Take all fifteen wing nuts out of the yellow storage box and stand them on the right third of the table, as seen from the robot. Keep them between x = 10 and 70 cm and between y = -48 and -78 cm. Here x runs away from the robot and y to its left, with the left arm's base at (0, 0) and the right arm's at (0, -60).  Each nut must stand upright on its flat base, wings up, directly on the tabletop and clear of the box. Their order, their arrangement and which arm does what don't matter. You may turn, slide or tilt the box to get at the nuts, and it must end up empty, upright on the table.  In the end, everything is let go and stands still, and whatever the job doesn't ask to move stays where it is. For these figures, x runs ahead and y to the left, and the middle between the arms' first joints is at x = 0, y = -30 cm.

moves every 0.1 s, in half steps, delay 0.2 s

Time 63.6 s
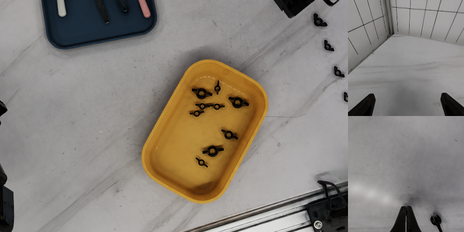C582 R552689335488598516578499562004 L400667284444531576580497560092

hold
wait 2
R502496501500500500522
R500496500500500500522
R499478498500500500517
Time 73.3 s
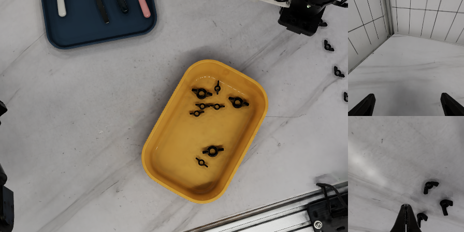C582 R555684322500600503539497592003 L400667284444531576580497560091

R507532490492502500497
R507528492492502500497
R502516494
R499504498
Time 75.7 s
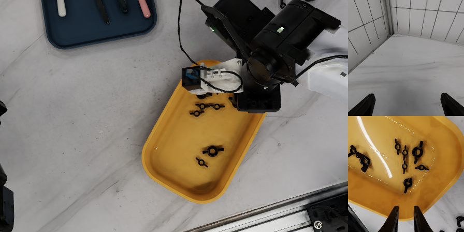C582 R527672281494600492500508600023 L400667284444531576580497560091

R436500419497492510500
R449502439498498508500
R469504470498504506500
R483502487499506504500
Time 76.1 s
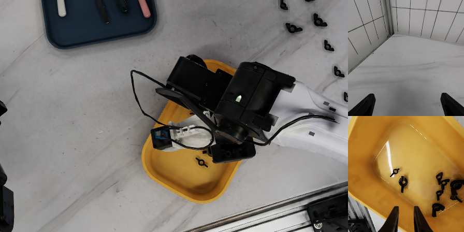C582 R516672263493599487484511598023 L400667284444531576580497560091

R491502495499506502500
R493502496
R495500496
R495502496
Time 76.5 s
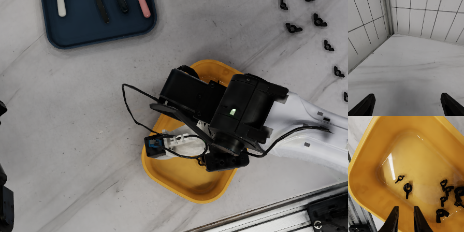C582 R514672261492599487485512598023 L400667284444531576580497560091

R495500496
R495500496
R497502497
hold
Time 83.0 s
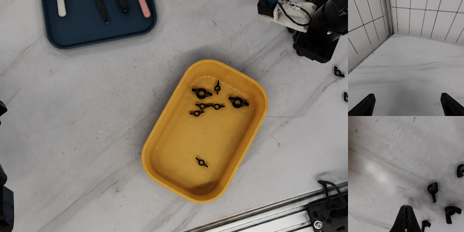C582 R557684309486599499544507590005 L400667284444531576580497560091

R506512495
R502504501
hold
hold
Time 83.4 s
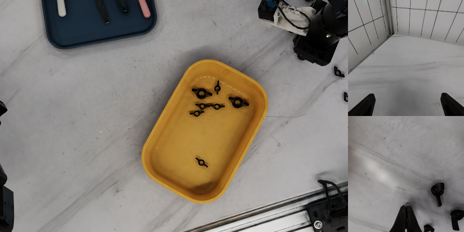C582 R559688308487599497544509589005 L400667284444531576580497560091

R500500500500500500522
R500498500500502500522
R497482497500502500516
R495466494
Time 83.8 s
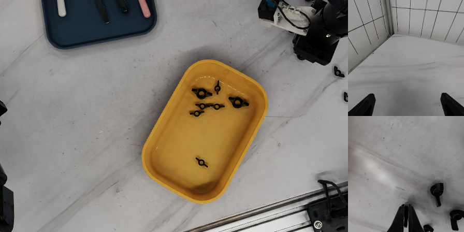C582 R559688309487599497544508590017 L400667284444531576580497560091

R478438475
R460412459503502503500
R429402429507502504500
R407404406508504507500
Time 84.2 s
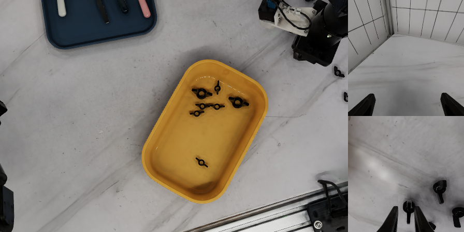C582 R558685307488599495544509589025 L400667284444531576580497560091

R396430386507510506500
R400456372503514505500
R404476374503518503500
R403482384507522504500
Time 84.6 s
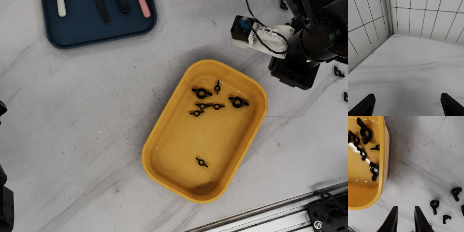C582 R542673293485599501539505592025 L400667284444531576580497560091

R401488391508524507500
R397492397510526509500
R401496410512526510500
R407500420511526512500
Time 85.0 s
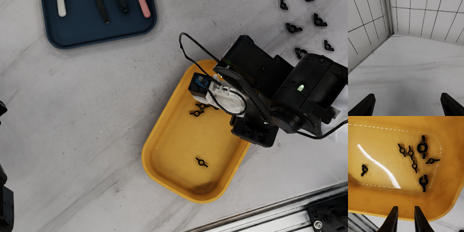C582 R524672269486599502538503592025 L400667284444531576580497560091

R426504447508524509500
R439502467508522509500
R455490491507518511500
R466482502507516512500
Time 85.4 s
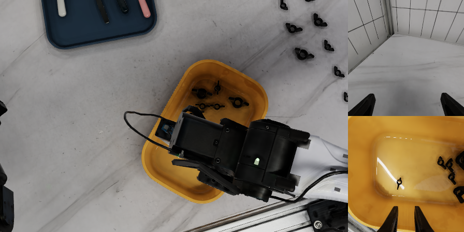C582 R515675256486599505541501591025 L400667284444531576580497560091

R473480507505510512500
R477482506505508510500
R478482504503506509500
R478482504503504509500
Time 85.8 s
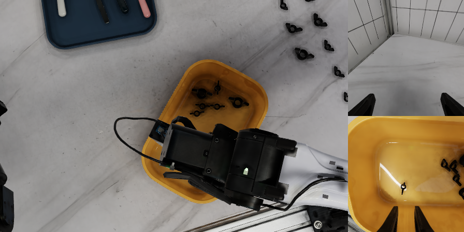C582 R513675256486599507546500589025 L400667284444531576580497560091

R480484503504502507500
R489490501503502505500
R496496501
hold
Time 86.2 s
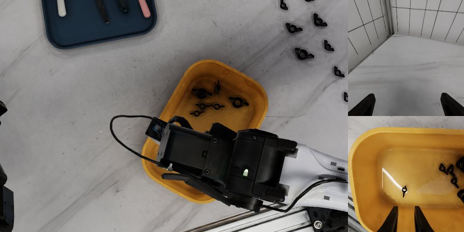C582 R510673256483598509548500588025 L400667284444531576580497560091

hold
R498512499
R496528499
R496554499
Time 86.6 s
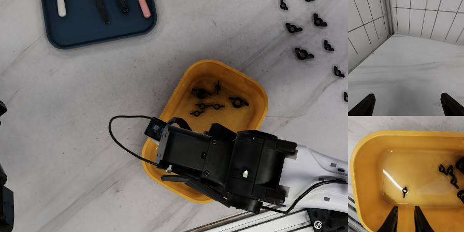C582 R510673256482598509548500587025 L400667284444531576580497560091

R501580498
R505582497
R502570499
R498546499
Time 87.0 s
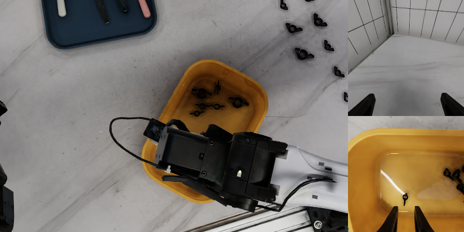C582 R509680256482598510549500587025 L400667284444531576580497560091

R498536499
R502528499
R507526498
R509522497
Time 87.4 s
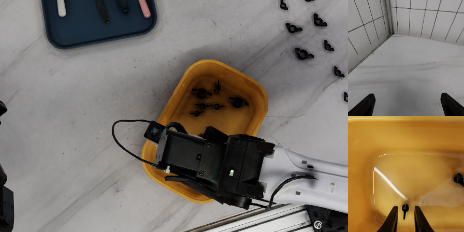C582 R508686256481598510549501587025 L400667284444531576580497560091

R512520495
R514520496
R516518494
R516518494498500493500
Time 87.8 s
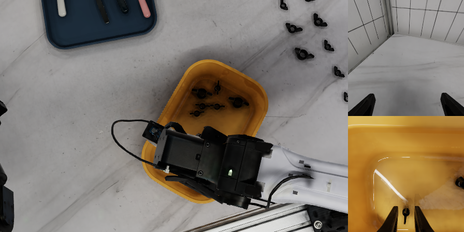C582 R507686257480597510549501587025 L400667284444531576580497560091

R514516496
R509510497
R505504497
hold
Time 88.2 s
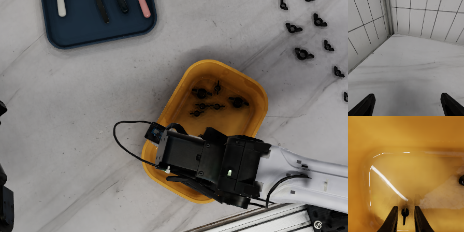C582 R509688256482598510549500587025 L400667284444531576580497560091

hold
hold
R502498501500500500475
R502498501500500500475
R502498501500500500491
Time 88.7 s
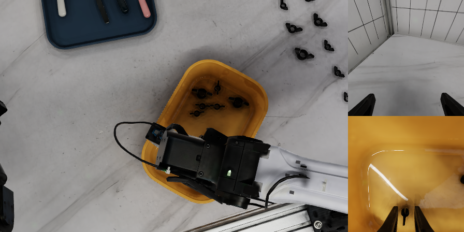C582 R509689256482598509549500587017 L400667284444531576580497560091

R502496501
R502480501
R502462501
R502424501
R496388501
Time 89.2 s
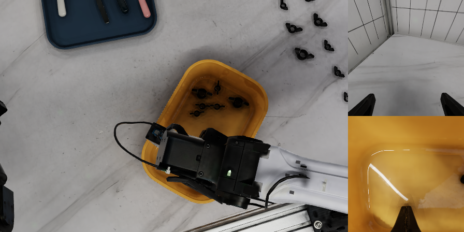C582 R510689256483598509549500587003 L400667284444531576580497560091

R493384502502500507498
R500400500
R514444496
R514472496
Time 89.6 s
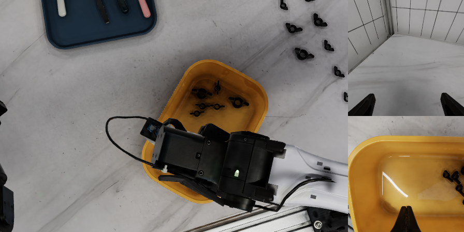C582 R508675257481598510549501587003 L400667284444531576580497560091

R509482497
R500482500
R496480501
R493480502
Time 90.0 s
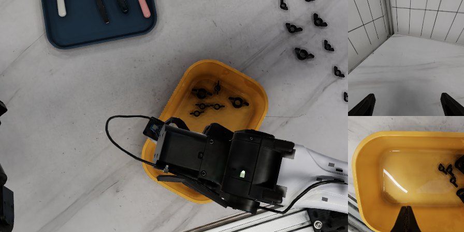C582 R510672256484598509549500587003 L400667284444531576580497560091

R493480502
R493484502
R496490501
hold
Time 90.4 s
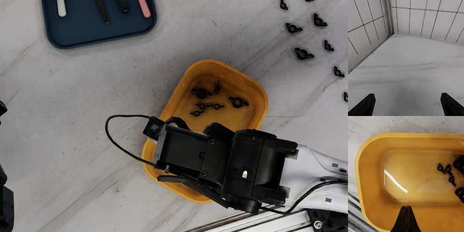C582 R510671256483598509549500587003 L400667284444531576580497560091

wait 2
R516500511
R529498521
R566496545500494500498
R598502564499492496498
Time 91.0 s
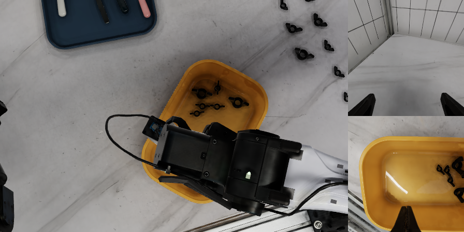C582 R509669256482598510549500587003 L400667284444531576580497560091

R627510577500486494498
R637514580498478493498
R640524577496472493498
R638530576495466494498
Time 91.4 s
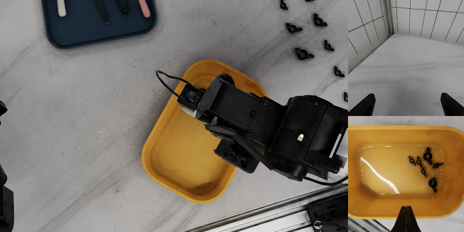C582 R524667269481597513551498586003 L400667284444531576580497560091

R632546570495462496498
R626556566494460498498
R604572558494460500498
R582588553495462503498
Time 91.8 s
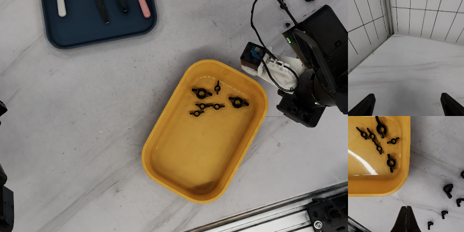C582 R548669285484598512548497587003 L400667284444531576580497560091

R546594534497466503498
R523586521498472506498
R503564511502480509498
R496550507502486509498
